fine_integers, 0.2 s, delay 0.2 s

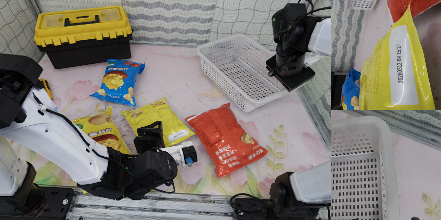R 335 -374 169, 39 -48 -79, -87 -47 -14, 46. L 177 -9 76, 91 -25 -33, -39 -23 -89, 78. Camera -122 -27 556, 63 2 -77, 5 -100 2
33498,-37402,16928,23557,-14894,9095,4590,17669,-932,7568,-16004,15098,-13796,7788

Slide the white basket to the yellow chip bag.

33501,-37401,16930,23548,-14893,9110,4474,19178,-365,11285,-15068,14176,-14261,6688
